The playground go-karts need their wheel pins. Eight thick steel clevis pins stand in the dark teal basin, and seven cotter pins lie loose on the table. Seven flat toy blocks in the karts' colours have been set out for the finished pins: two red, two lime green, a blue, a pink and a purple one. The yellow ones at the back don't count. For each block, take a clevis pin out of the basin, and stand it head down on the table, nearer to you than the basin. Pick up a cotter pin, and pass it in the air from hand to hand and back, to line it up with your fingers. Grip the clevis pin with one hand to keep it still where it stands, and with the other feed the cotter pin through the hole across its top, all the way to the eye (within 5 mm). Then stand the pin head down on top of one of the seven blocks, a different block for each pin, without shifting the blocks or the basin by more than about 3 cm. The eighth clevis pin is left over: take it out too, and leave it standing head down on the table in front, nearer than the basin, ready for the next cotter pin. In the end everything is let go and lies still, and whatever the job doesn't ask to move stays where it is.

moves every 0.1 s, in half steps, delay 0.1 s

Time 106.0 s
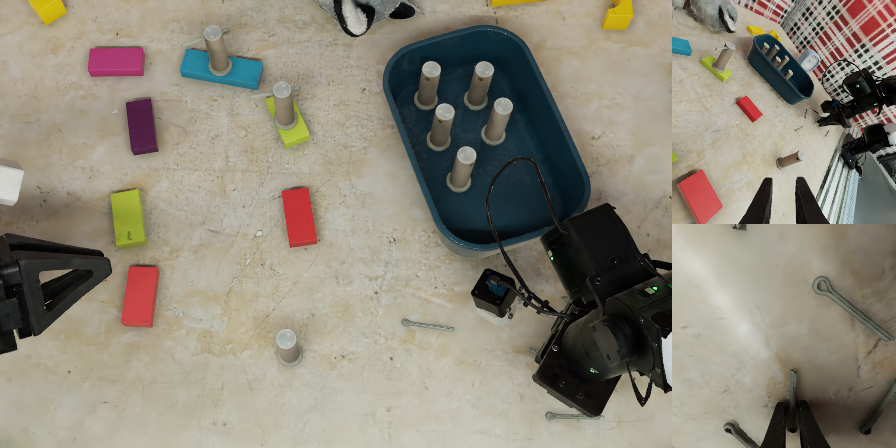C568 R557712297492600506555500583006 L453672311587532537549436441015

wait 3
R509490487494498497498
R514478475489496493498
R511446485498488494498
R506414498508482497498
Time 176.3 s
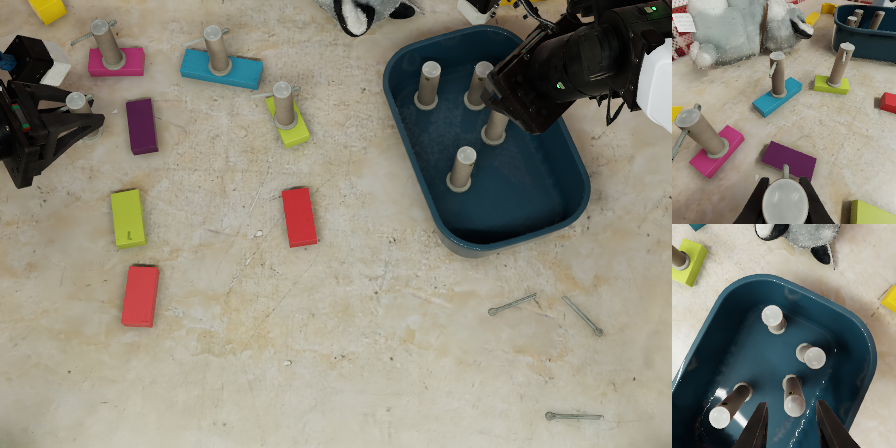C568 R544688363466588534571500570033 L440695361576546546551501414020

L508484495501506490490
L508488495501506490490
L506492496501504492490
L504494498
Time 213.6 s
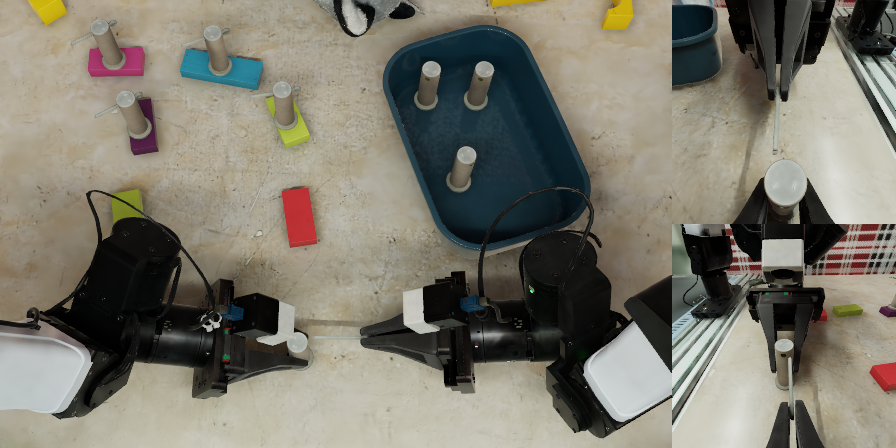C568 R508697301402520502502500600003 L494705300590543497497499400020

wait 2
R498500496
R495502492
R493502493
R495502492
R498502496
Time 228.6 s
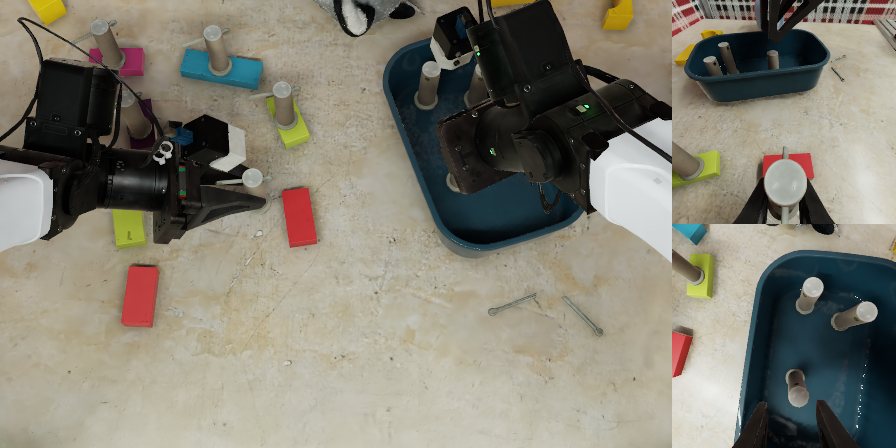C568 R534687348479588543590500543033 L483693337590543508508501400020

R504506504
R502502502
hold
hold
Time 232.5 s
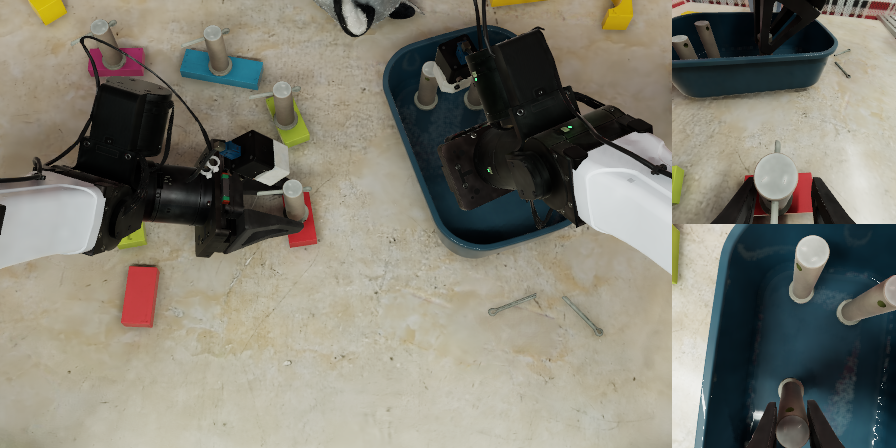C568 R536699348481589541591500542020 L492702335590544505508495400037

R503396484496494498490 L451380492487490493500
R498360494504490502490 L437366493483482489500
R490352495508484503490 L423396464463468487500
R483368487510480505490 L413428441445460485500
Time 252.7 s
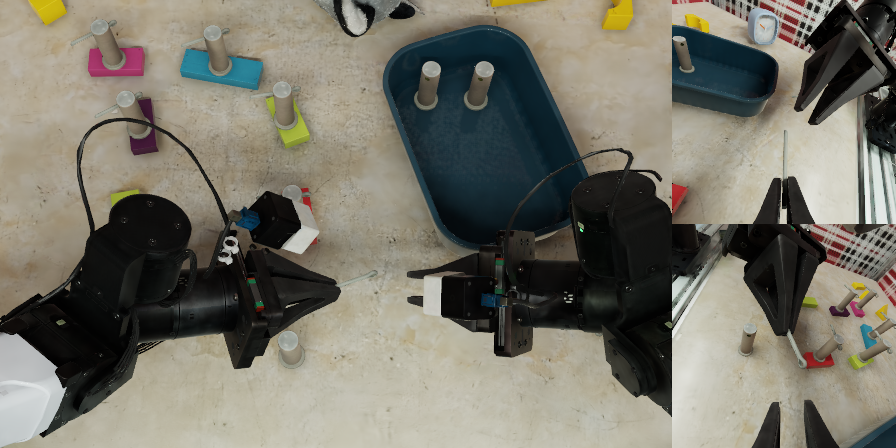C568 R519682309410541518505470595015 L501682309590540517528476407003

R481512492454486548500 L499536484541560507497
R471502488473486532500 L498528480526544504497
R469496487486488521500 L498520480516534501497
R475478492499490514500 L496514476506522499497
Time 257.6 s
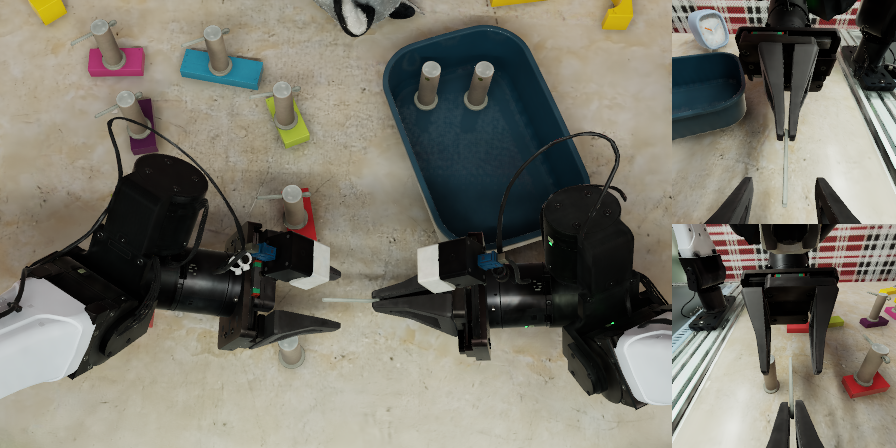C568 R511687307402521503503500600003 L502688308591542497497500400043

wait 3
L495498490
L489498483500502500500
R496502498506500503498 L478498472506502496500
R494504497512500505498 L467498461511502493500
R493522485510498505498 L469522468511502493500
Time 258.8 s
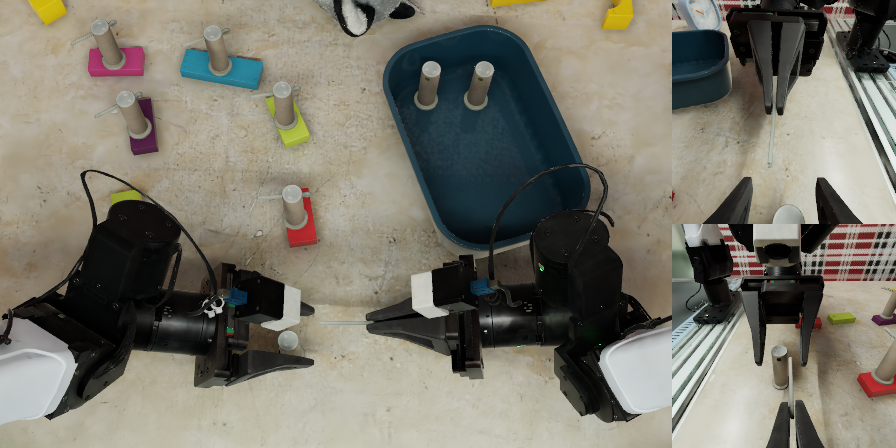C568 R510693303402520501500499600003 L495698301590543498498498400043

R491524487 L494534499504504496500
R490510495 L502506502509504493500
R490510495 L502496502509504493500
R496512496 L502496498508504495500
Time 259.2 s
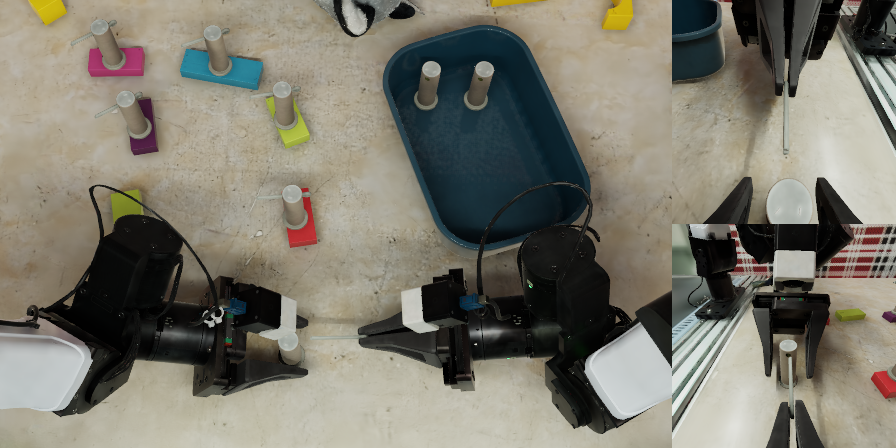C568 R508696301402520499499499600003 L494705301590544498499497400043

R500512498 L500498496504504498500
R502512500 L499500494
R502514498 L499500494
R504514498 L499502494
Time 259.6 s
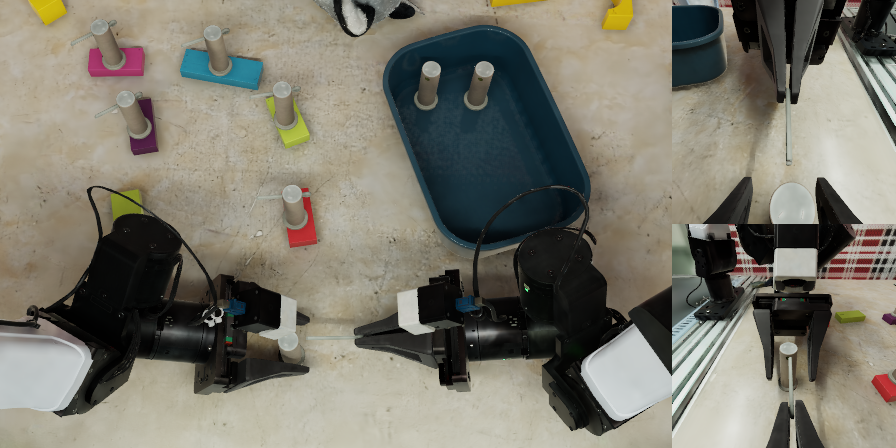C568 R507695301402520500499498600003 L494705301590543498498499400043

R504514498 L498502496
R504512496
R502506496
hold
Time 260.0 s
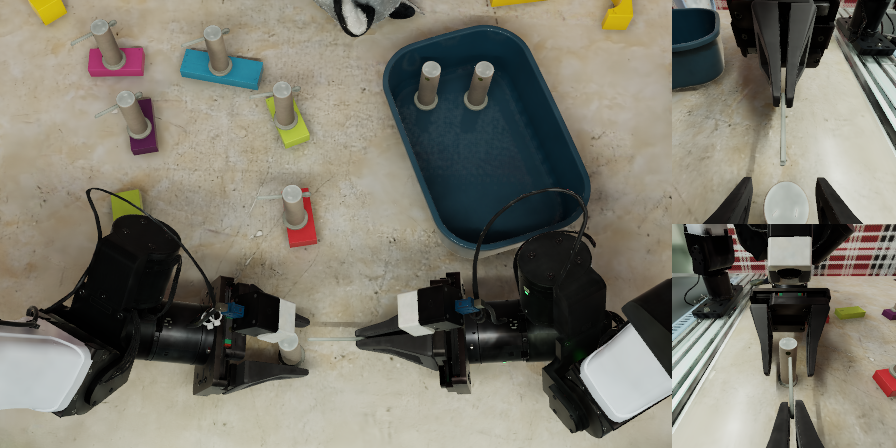C568 R507697301402521501501499600003 L494704301591542497497500400043

hold
hold
hold
R498502500 L500500500500500500460
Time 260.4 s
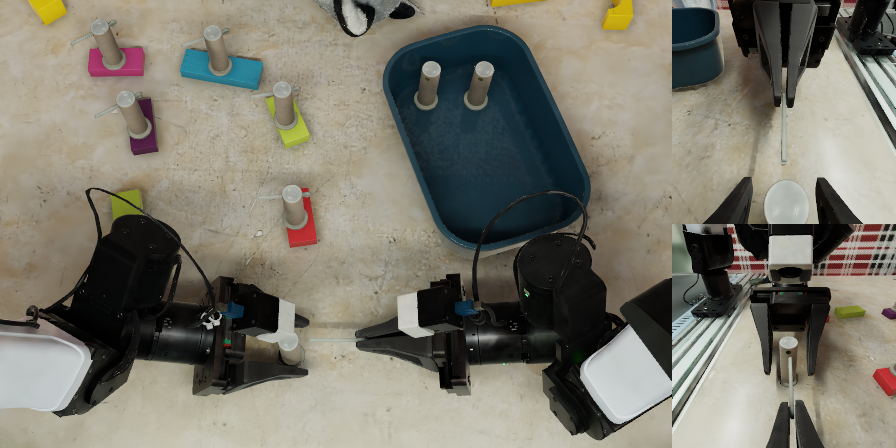C568 R507697301402521501501499600003 L494705301591542497497499400043

R498502498 L500500498500500500460
R496502498 L500500500500500500477
L500500500500500500481
L500500500500500500481
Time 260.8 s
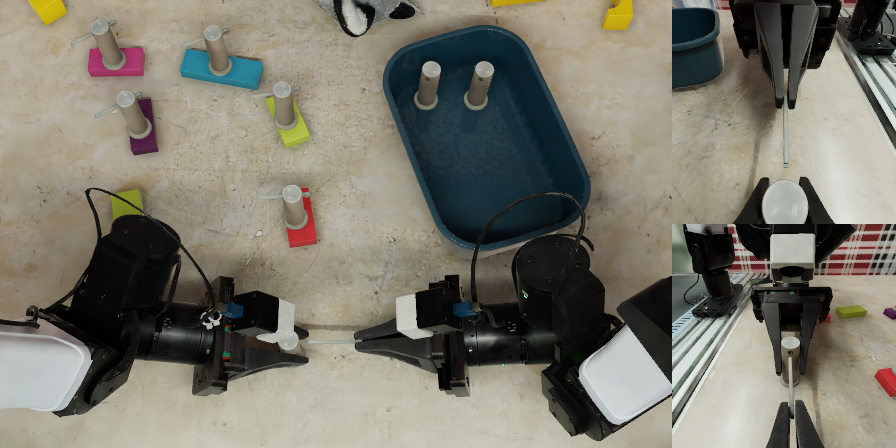C568 R507697300402521501501499600003 L494705301591542497497499400020

L500500500500500500481
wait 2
R498500502
R496498502
R496498502
R494498502
R494498504
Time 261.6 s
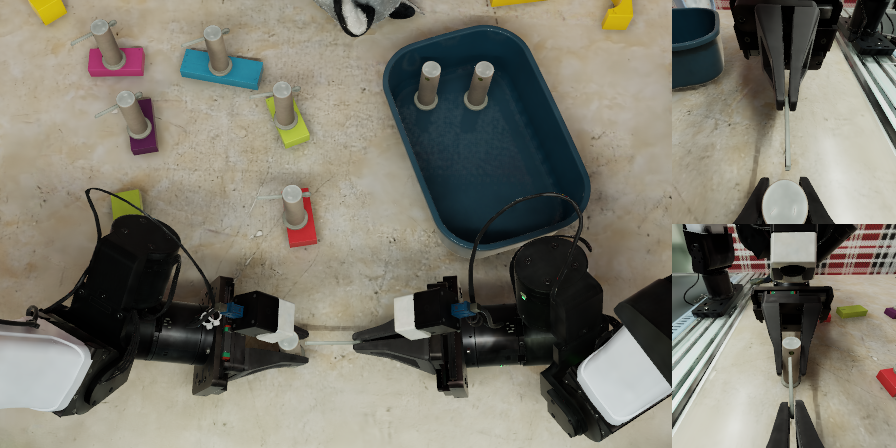C568 R507697300402521501501499600003 L494705301591542497497499400020

R494498504
R494496504
R492496505
R493496507
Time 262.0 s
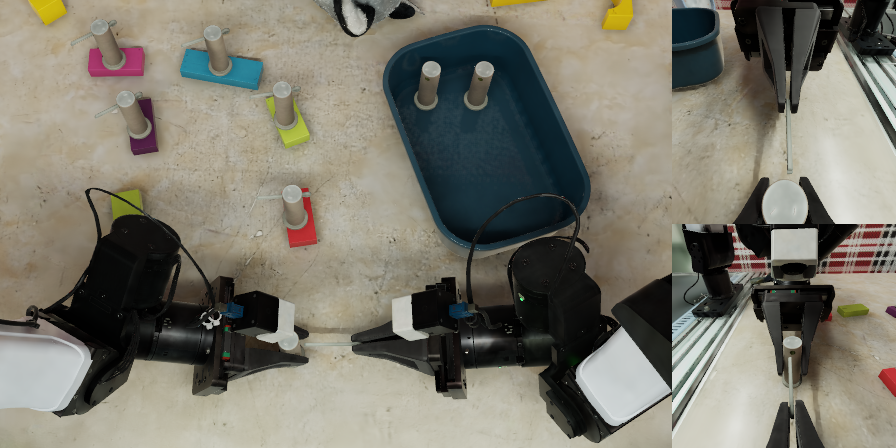C568 R506698300402521501501500600003 L494705301591542497497499400020

R493496507
R495494506
R495494506
R495494506
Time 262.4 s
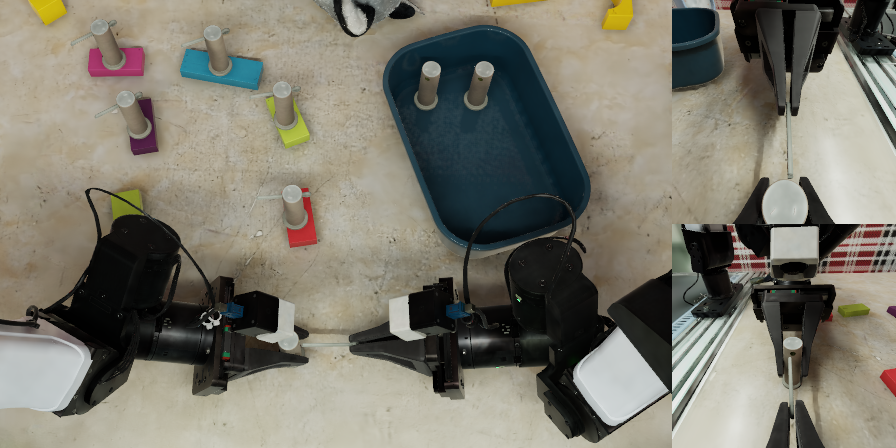C568 R506698300402522501501500600003 L494705301591542497497499400020

R495494506
R494494504
R498498502
hold
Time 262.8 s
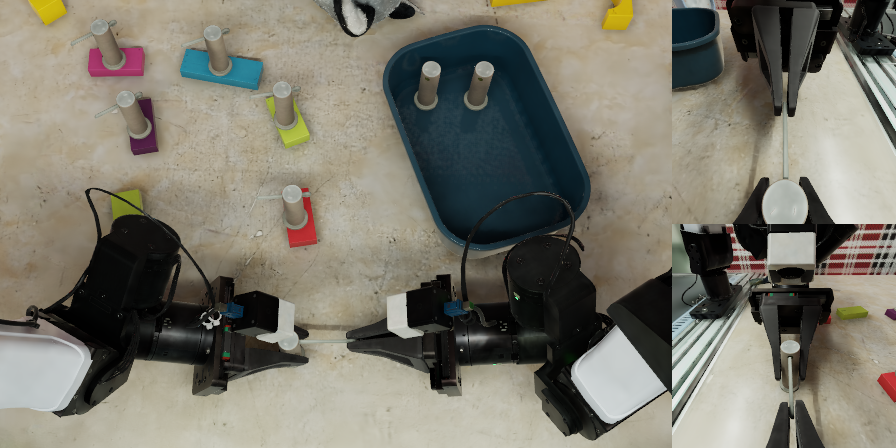C568 R505697301402521501501499600003 L494705301591542497497499400020

hold
hold
R498500500
hold
R498500500
R496500500
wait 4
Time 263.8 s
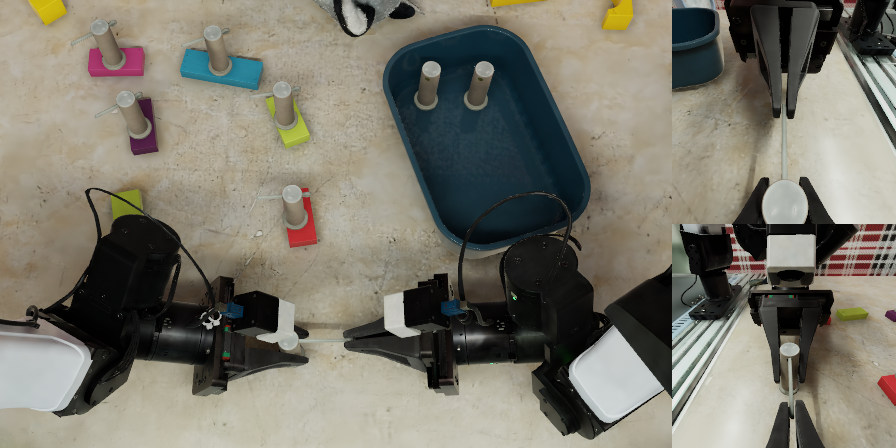C568 R505697301402521501501499600003 L494705301591542497497499400020

hold
R498500500
R496500502498502500498
R488500503
R484500503
R478500504
R474498504
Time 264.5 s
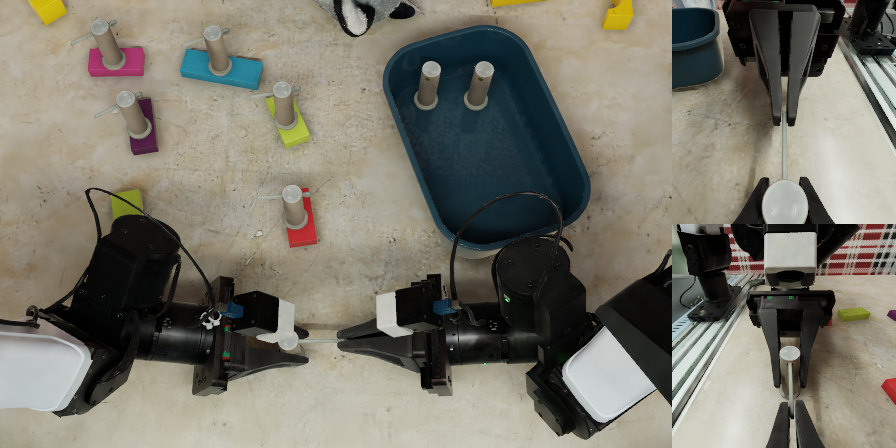C568 R503697301402521501501500600003 L494705301591542497497499400020

R472498504
R472498502
R474500502
R476500502
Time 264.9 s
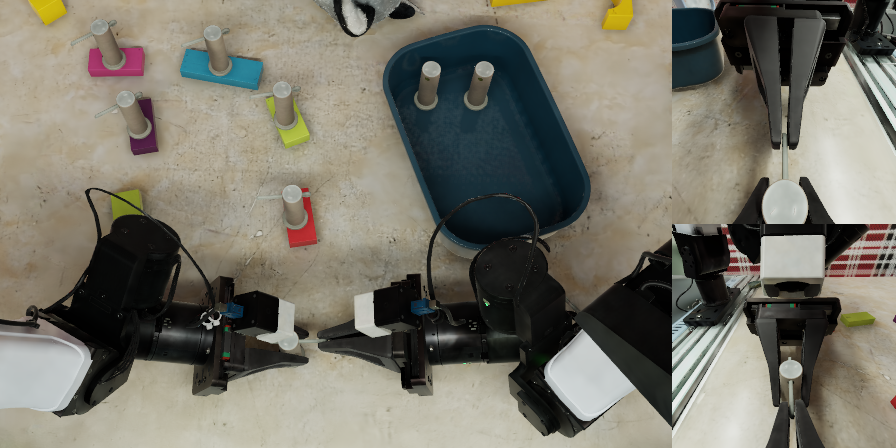C568 R498697301402521501500500600003 L494705301591542497497499400020

R480500502
R484498501500500500498
R488500501
R492500501
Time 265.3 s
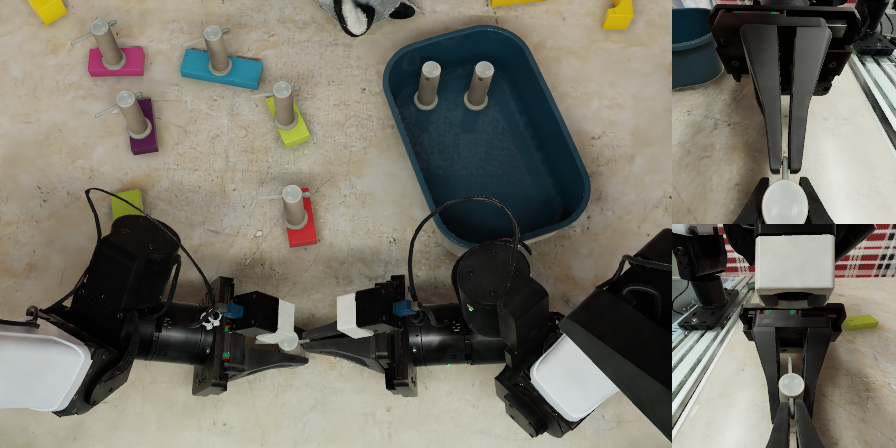C568 R495697301402521501501499600003 L494705300591542497497499400020

R494502501
hold
hold
hold
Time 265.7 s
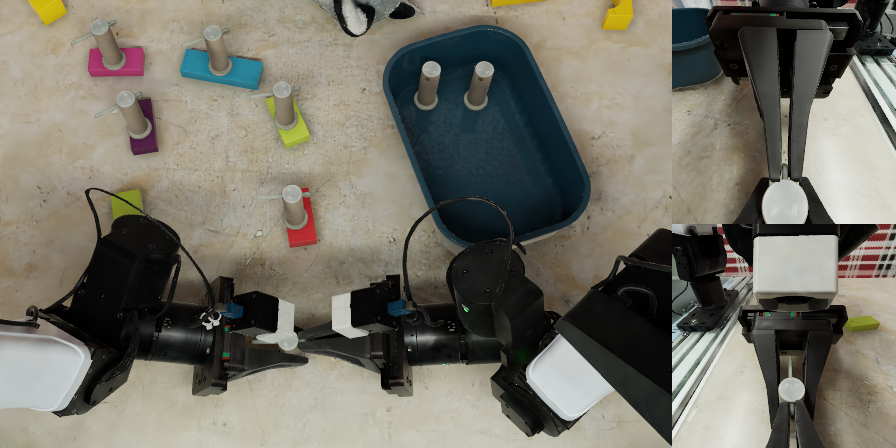C568 R494697301402521501501500600003 L494705301591542497497499400020

hold
R500500500500500500531
R500500500500500500531
R500500500500500500522
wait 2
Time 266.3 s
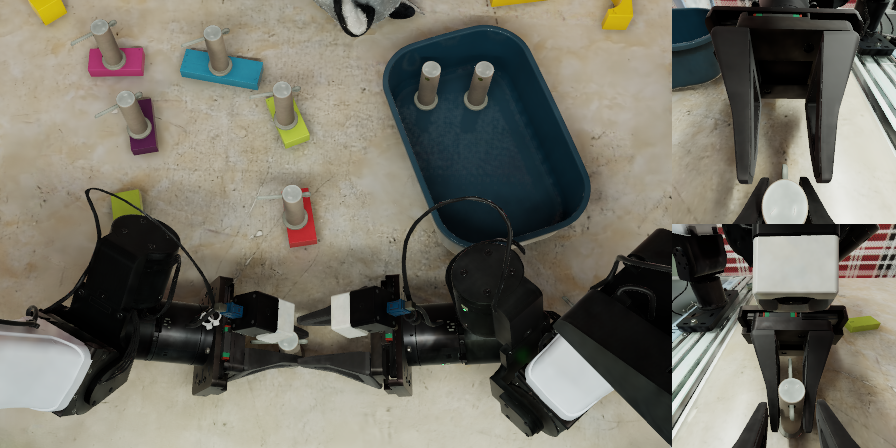C568 R494697301402521501501499600033 L494705301591542497497499400020

hold
R513506493498496498500
R527512484494490495500
R557518485481496488500
R585522489470504478500
R585472507470516478500 L497500492494500502490
R572428518474522480500 L493500485489500507490
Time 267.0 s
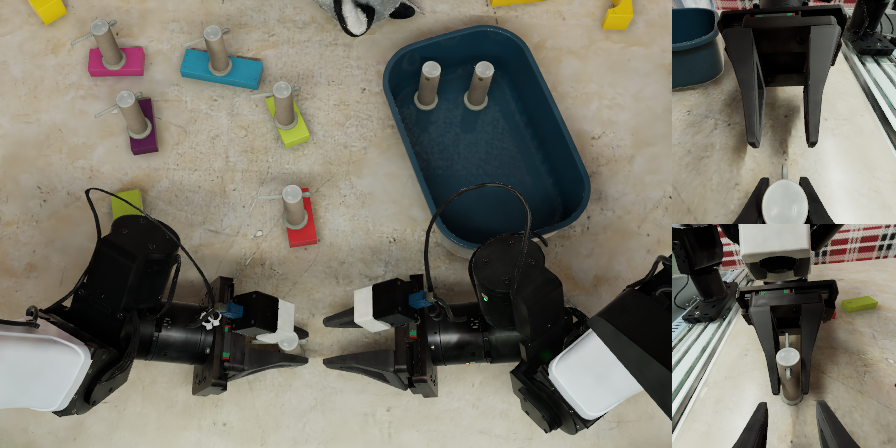C568 R502699302404527502504508600033 L494705301591542497497499400020

R559412537476530480500 L491476487488500505490
R557424559470540474500 L489452489492502505490
R561474579457552465500 L477432508500496500490
R567510585446560460500 L466422529508492495490
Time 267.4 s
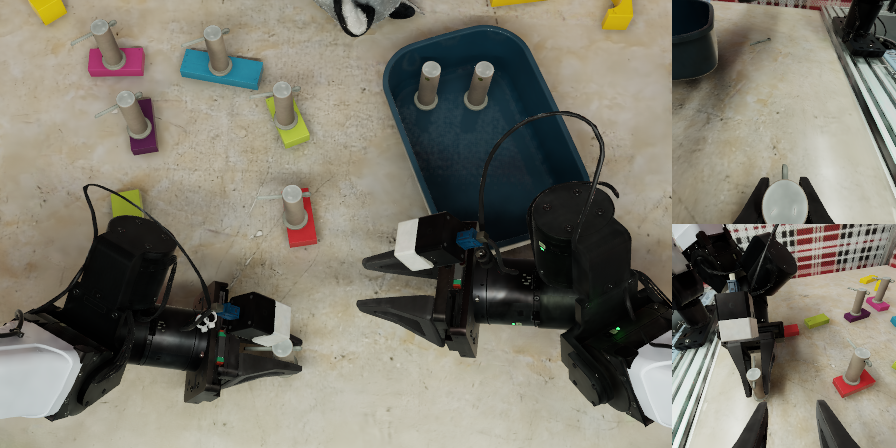C568 R509679311406530517521508597033 L492702298589545495497495400020

R571536582444564459500 L446440545508484495490
R573538582446568458500 L432460548504480496490
R573536584450568460500 L424474547502478496490
R573534584454570460500 L424476547503476494490
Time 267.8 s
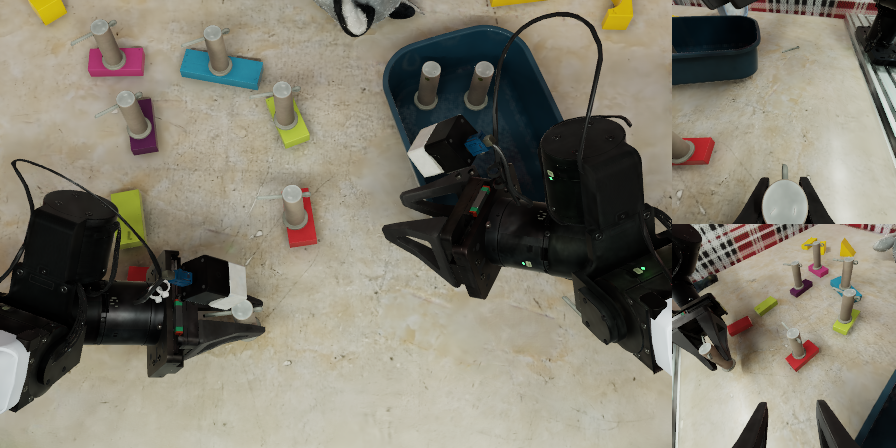C568 R517678326421550535551521583033 L482696307589545509511498401020

R575530582456570460500 L426474546505476494490
R577526580460570459500 L428472546507474493490
R579520582464568459500 L430472546509476493490
R581520580466568457500 L430470546509476493490
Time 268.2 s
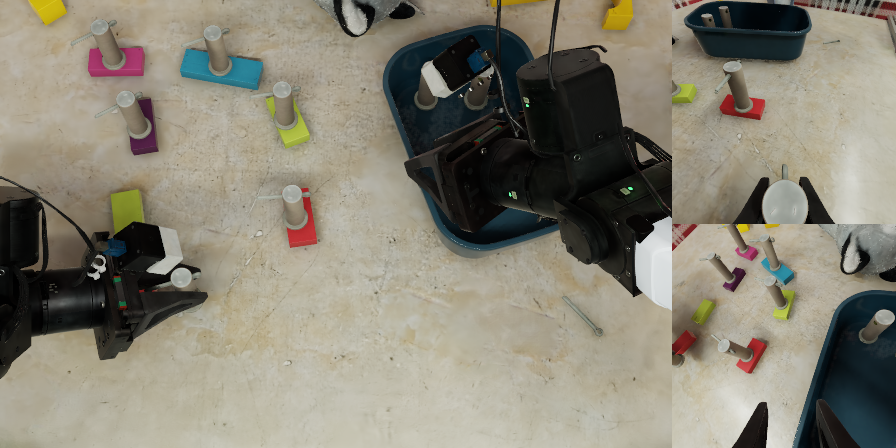C568 R524680342445569547578523558033 L467697315585546526531496405020

R581520581468564458500 L428472546509476493490
R583516581470562458500 L424472551510476495490
R580514592477556464500 L424474553510480495490
R576508598483550467500 L426476550508482495490
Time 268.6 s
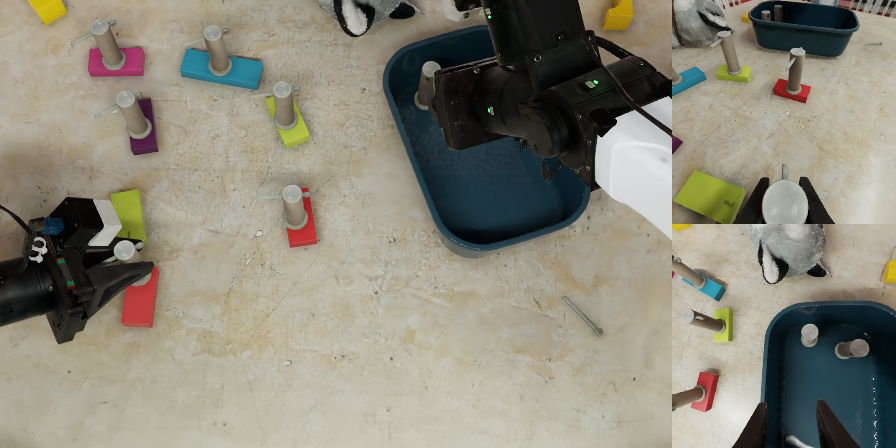C568 R531681358473582550594513531033 L453696322579545542548498412020

R565522583488540475500 L436478546505488494490
R558534565490530479500 L445478539507492493490
R544546524489520485500 L462478531507498493490
R534546501489512489500 L476476524508502495490
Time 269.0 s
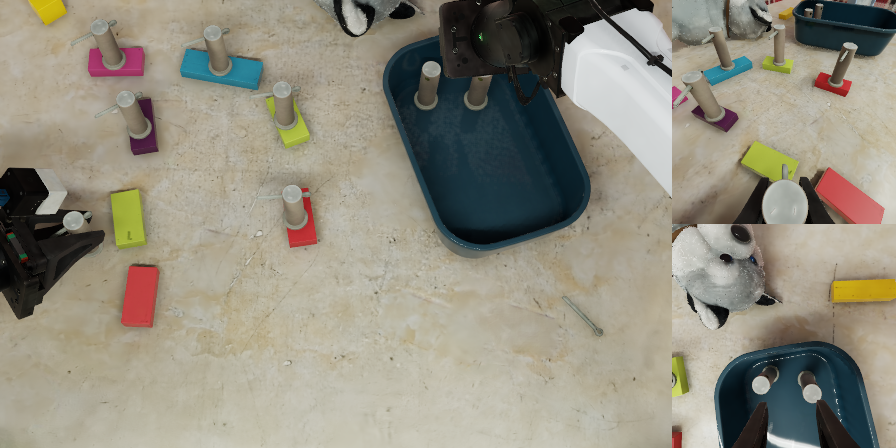C568 R537684374491586550599503512033 L441696330573546551558498418020

R525528490491506493500 L491474515508506495490
R521516490494504495500 L501476508505506494490
R519512492496504494500 L504478504505506494490
R519512492496504494500 L506480503505504494490
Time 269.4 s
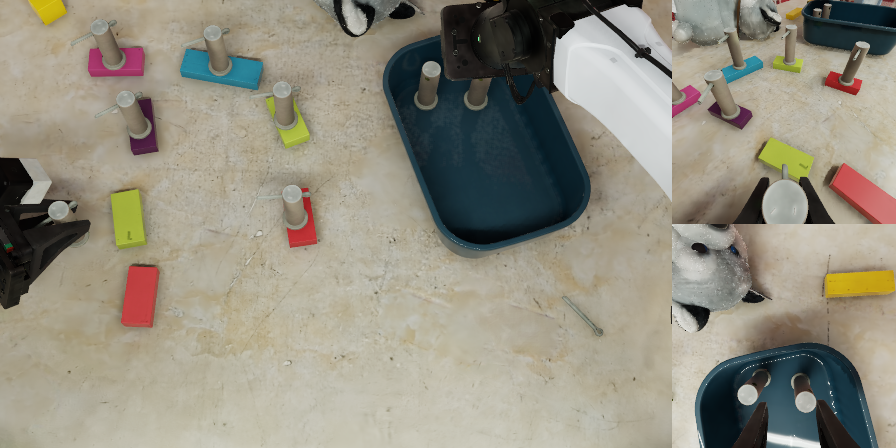C568 R539687374494587548599502510033 L439696332573546551558499418020

R519512492496504494500 L504478504505504494490
R517514491496504496500 L504478504505504494490
R517512493496502496500 L504480506505504494490
R513508493 L502484504504502496490
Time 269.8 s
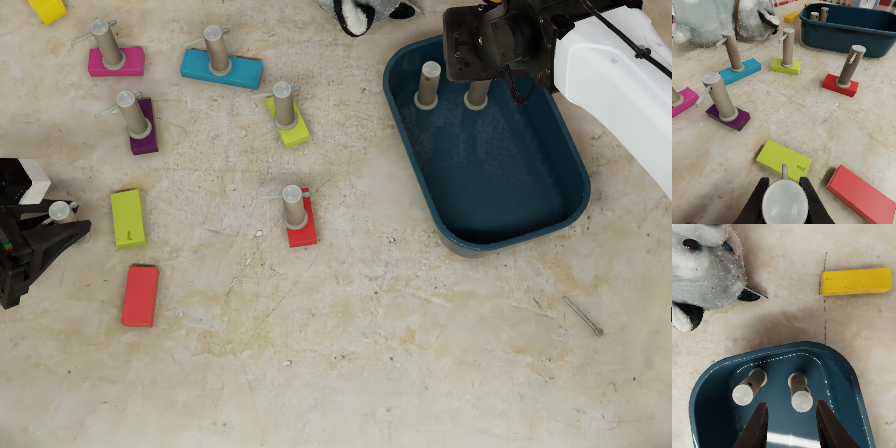C568 R540688374495588548600500509033 L439695332574544551557499418020

R506498498 L502490502
L500496500
hold
hold
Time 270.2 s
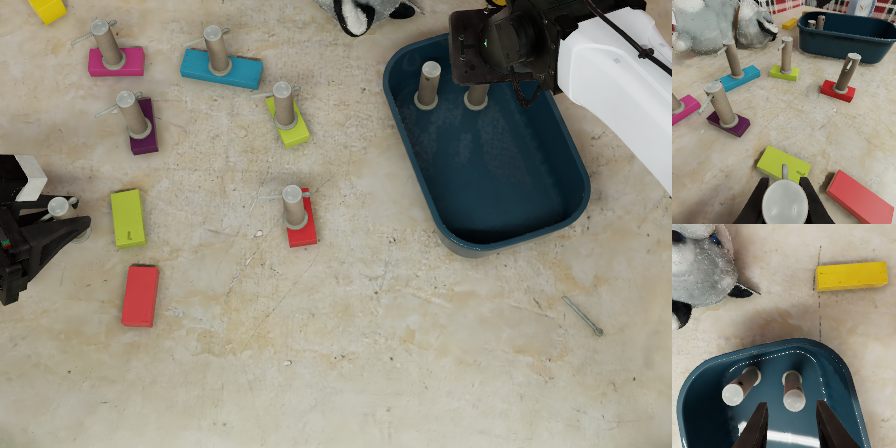C568 R541689373497588547600500508033 L439693332575542551556499417020

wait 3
R498496500
R498496500
hold
R498496500
R499504508504500502500 L501498514502496502490
R499512516508500503500 L502496526504494502490
R503538512504500502500 L521498534506494503490
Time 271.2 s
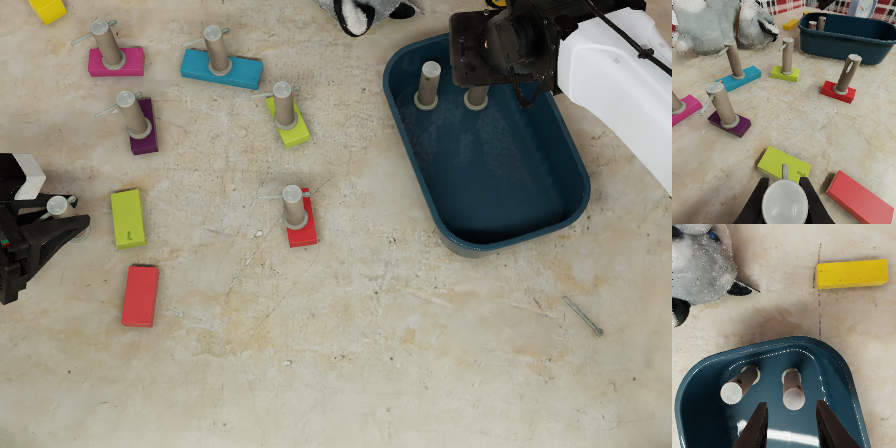C568 R542689373497588547600499508033 L439693333575542551557498418020

R505558508 L537504539506496503490
R504556506502500502500 L551518536502500504490
R503550508500500502500 L553530530500500502490
R499528514 L534546519496496502490
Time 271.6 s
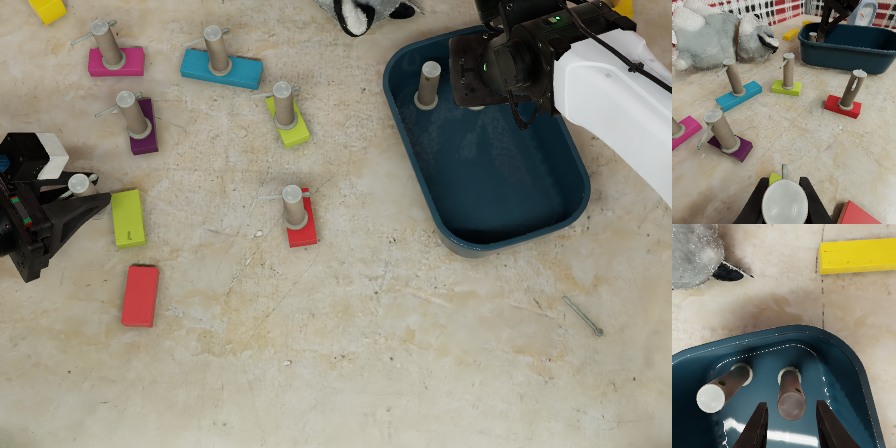C568 R543696371497589546600499509033 L446691338576539551555502417020

R497518516 L519554510494494502490
R499516512 L504548506496492504490
R499518510 L501540506498494504490
R499518508 L500534502498496504490
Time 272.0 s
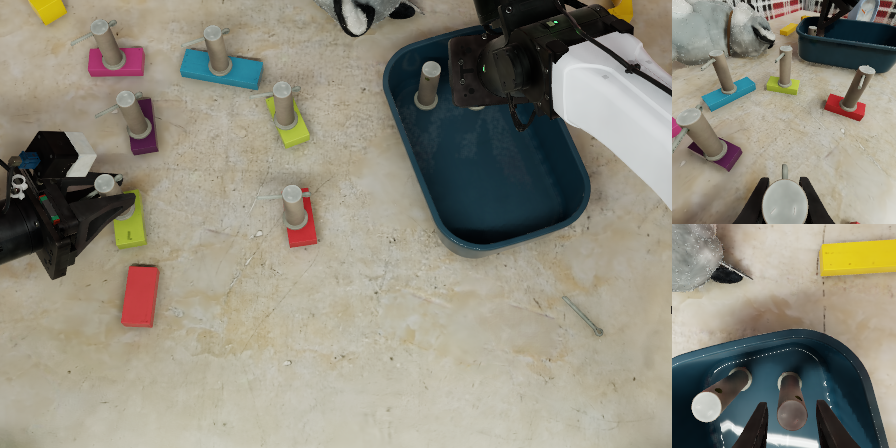C568 R542697372497588547600499509033 L449696339577540550555499417020

R499516506 L500534500498496504490
R498510502 L502532496496496504490
R498504502 L502528496496498504490
L502526496496498504490
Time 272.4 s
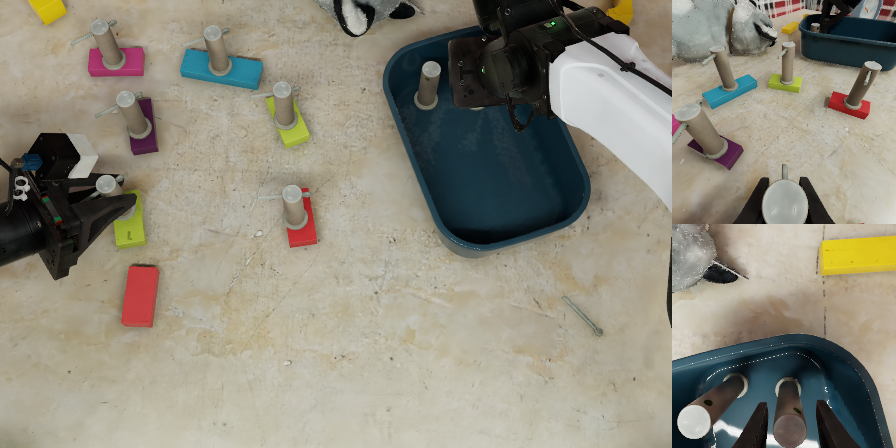C568 R543699373497588547600499508033 L449697339576540551556499417020

L502524496496498504490
L502524496
L502524496
L502522496
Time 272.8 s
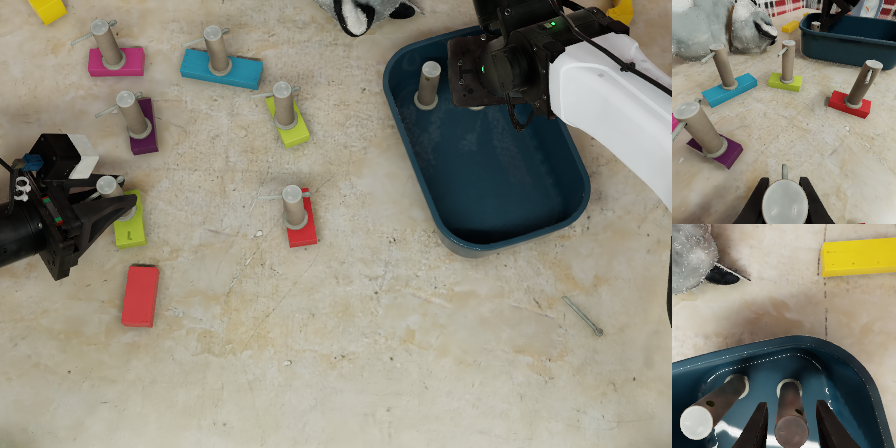C568 R542699373496588547600499508033 L449698339576540551556499417020

L500514498
L500506500
hold
hold
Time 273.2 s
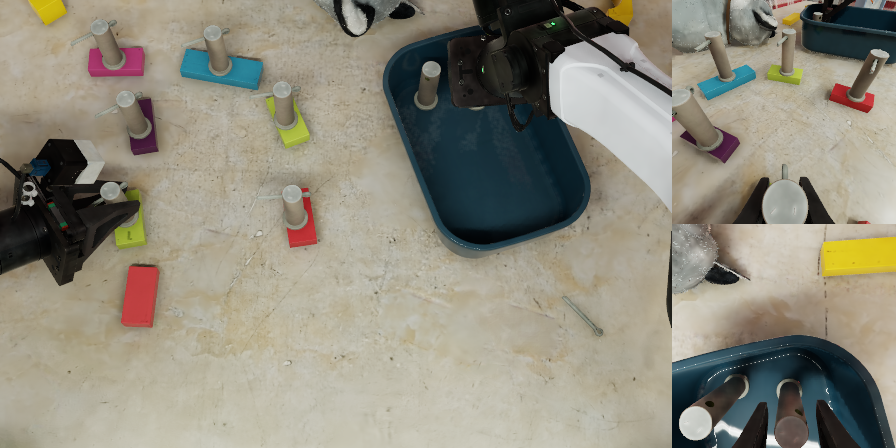C568 R543699373497588547600499508033 L449700339575542551557499418020

hold
hold
R500500500500502500468 L500500500500500500519
R500500500500502500468 L500500498500500500519
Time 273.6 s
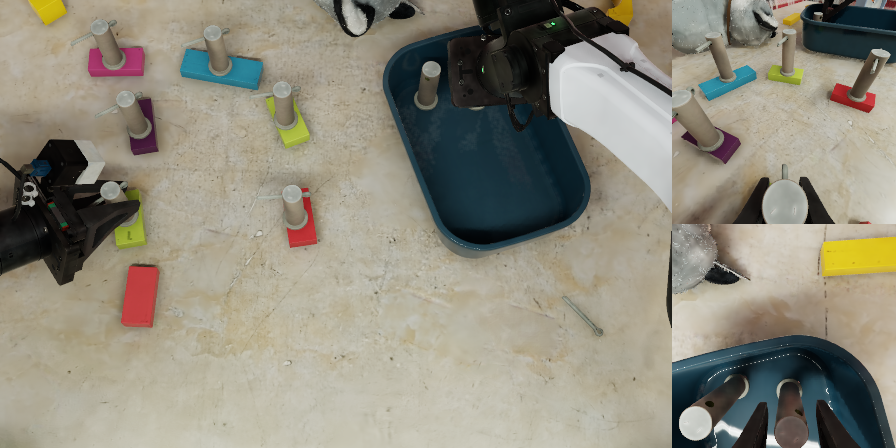C568 R542699373496588547600500508026 L449700339575542551557499418020

R500500500500502500482 L500500498500500500516
R500498500500500500481
R500498498500500500481 L500502496
L502502496
R503494490496500498490 L500500482490502499500
R506488481492500497490 L501498468482504498500
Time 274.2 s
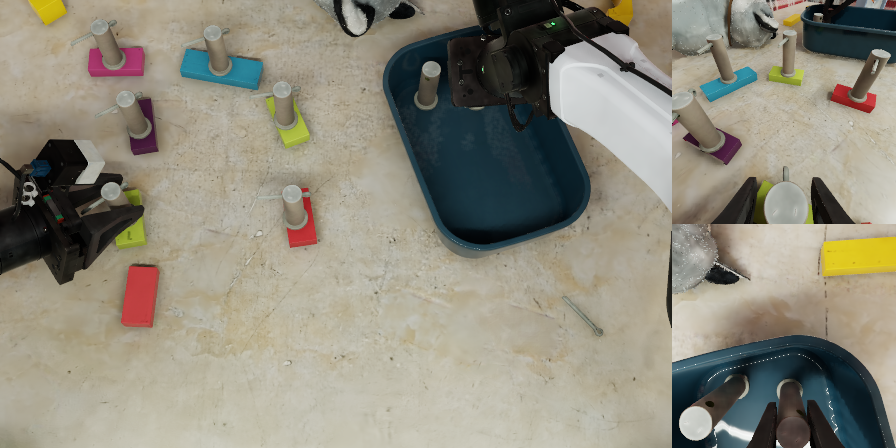C568 R542699373496588547600500508020 L449700339575542551557500418037

R506462477490498497490 L492466458479504494500
R506436473488496495490 L486432457483504491500
R499390486494488499490 L480394457481500484500
R494350501504482502490 L484378453476496476500
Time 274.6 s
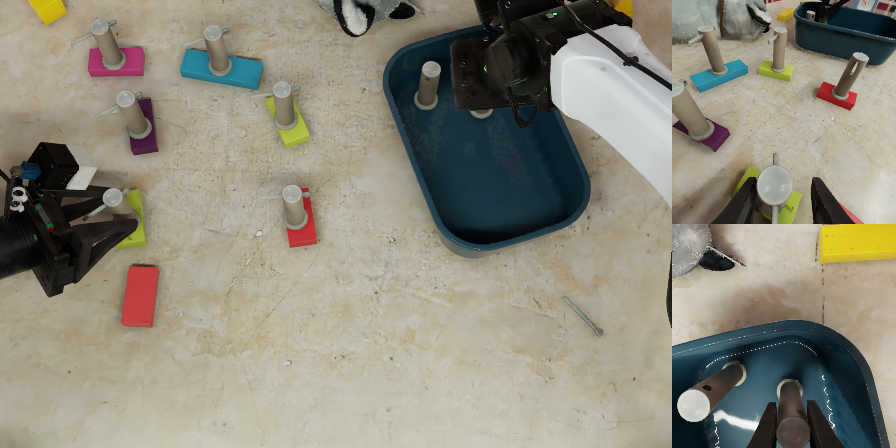C568 R543697371498591541600498509020 L448696334576545548557492418037

R482338502512472505490 L502396434457494463500
R477346492516464505490 L519418416440494453500
R462382455512452505490 L530444407429494446500
R446412428510442503490 L532450409427492446500
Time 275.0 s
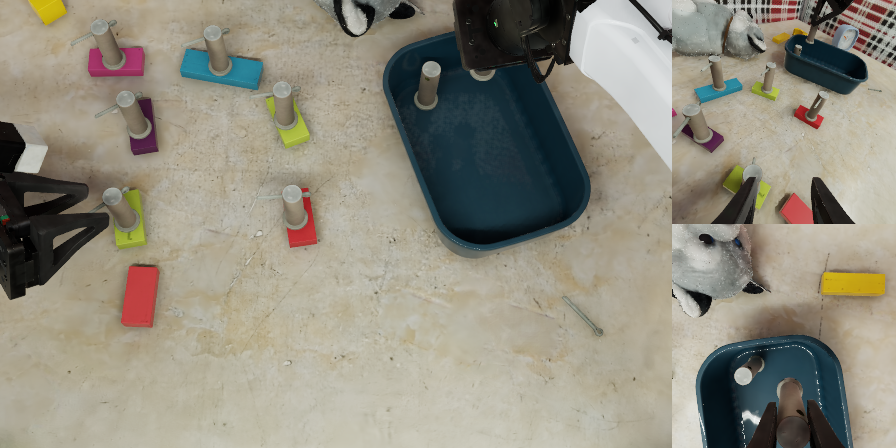C568 R541680372492590543598499520020 L447680327580541544557473422037

R432438403506430503490 L529452419442492453500
R418456386504420502490 L526452428453492462500
R414464385506414503490 L521460444467494471500
R418464388506412505490 L516472454476496478500
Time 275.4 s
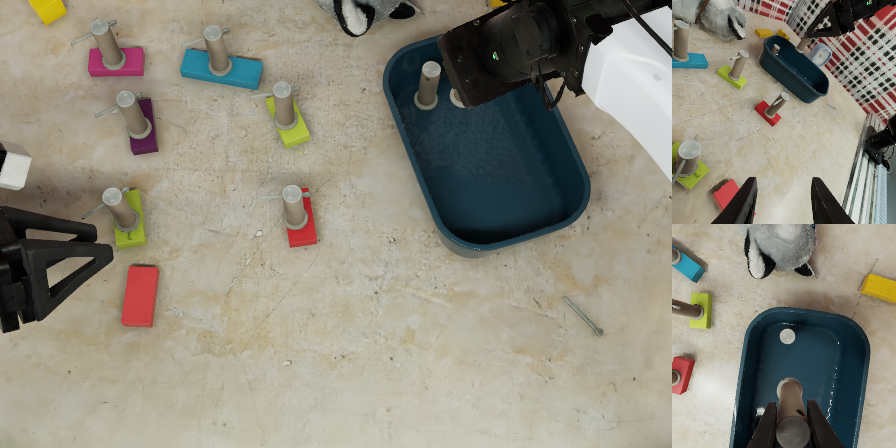C568 R533676359479590538587500549020 L451675316585536538552445435037

R423462392508410505490 L511484469483496485500
R423460396509408507490 L506490479489498489500
R423462394511408509490 L503490488493498491500
R423466394509406509490 L503492490493498493500
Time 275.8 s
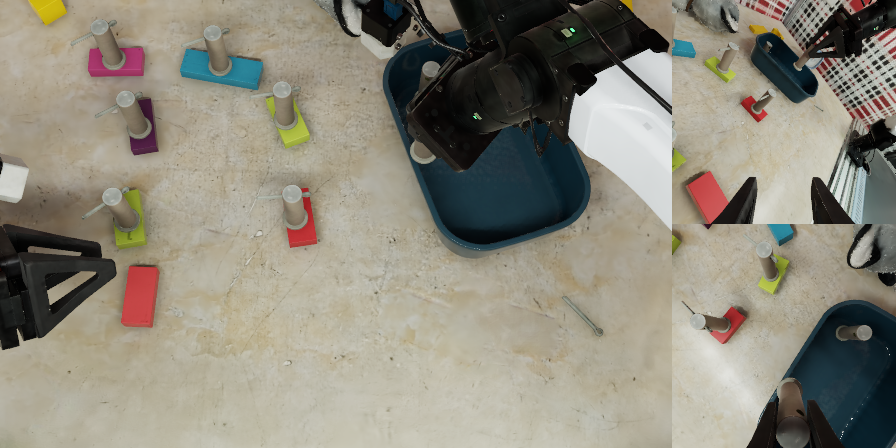C568 R522675344466590525560500580020 L453673312586534537550439439037

R425474394509408509490 L501492492495498492500
R425482394509408509490 L501492492496498494500
R429498394507410509490 L501492494
R431512391505412510490 L502494496
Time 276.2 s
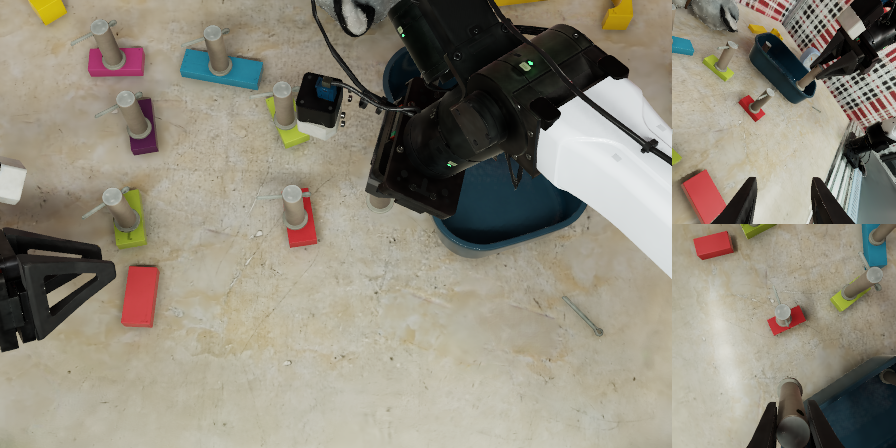C568 R510676331457590510521499598020 L453672312587533537549436441037

R431522393503418510490 L500496498
R429532396501422508490
R425542396501428508490
R421546398501434510490
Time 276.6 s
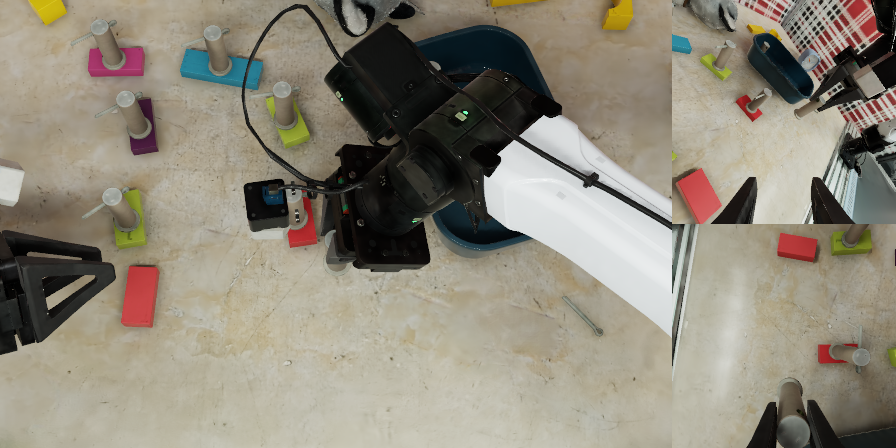C568 R500681316456589494482498598020 L453672311587533537549435442037

R434554411501446510490
R446560428499458508490
R468554455497474508490
R482546473497486506490
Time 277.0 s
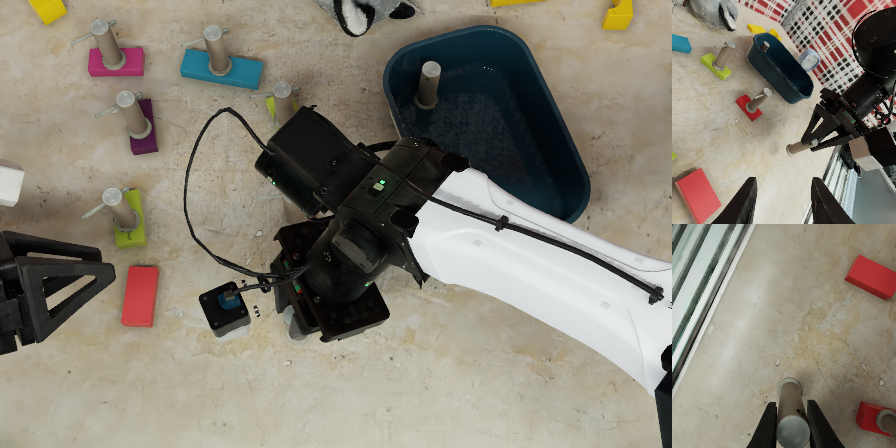C568 R491692303460590482458499591020 L453672311587533537549435442037

R489528485497492508490
R487516487499492510490
R487512487499492508490
R491512485497494506490
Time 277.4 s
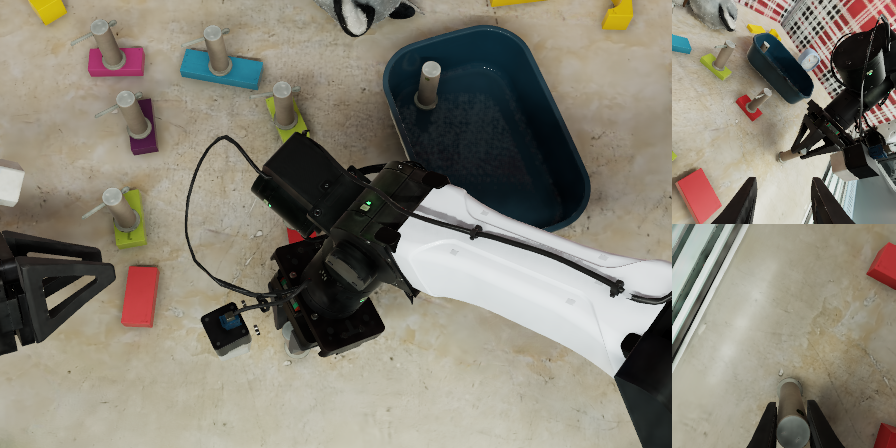C568 R491699302460590481456499590020 L453672311587533537549435442037

R493506485495494506490
R495500482495494506490
R497498482494494504490
R497498482494494502490
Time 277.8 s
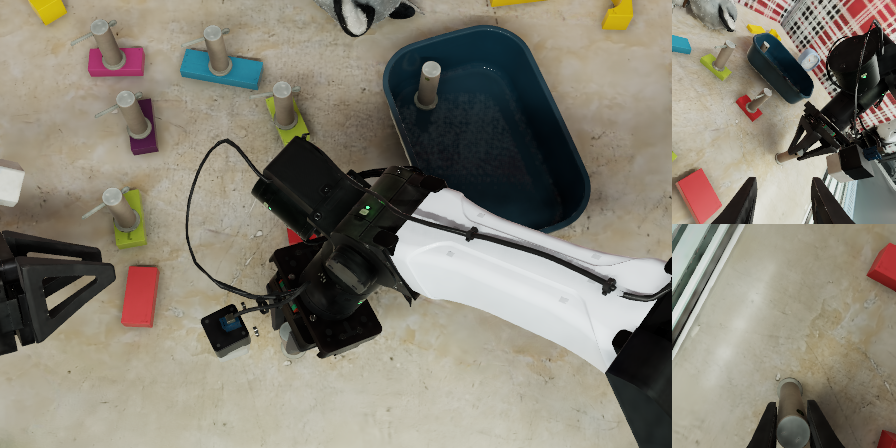C568 R490700302459589481455498589020 L453672311587533537549435441037

R498498482494494502490
R498498482494494502490
R498498482494496502490
R499498486
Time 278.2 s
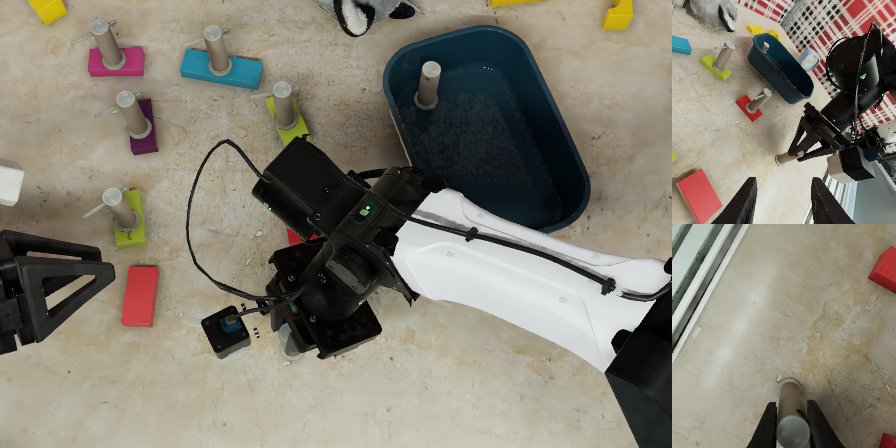C568 R490700302458589480454499589020 L453672311587533537549435441037

R499498490
R501498494
R502498496
hold
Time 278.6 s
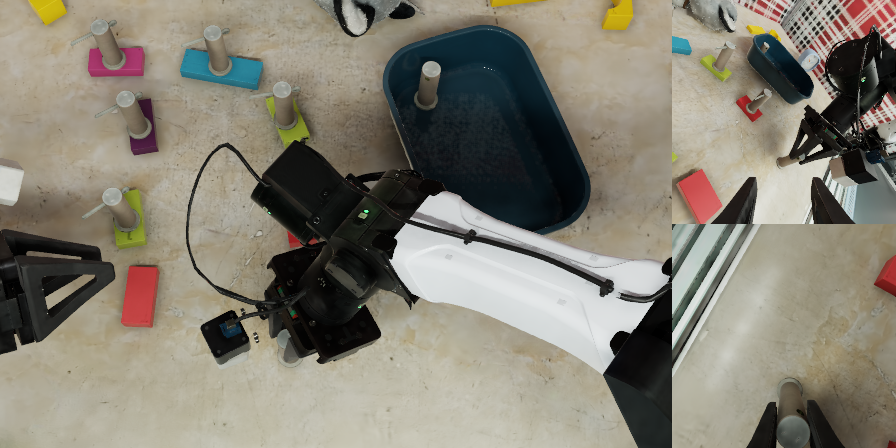C568 R490700300458588478453500588020 L453672311587533537549435441037

hold
hold
R502498500502500500514 L500500500500500500478
R500498500502500500513 L500500500500500500478
R500498500502500500512 L500500500500500500487
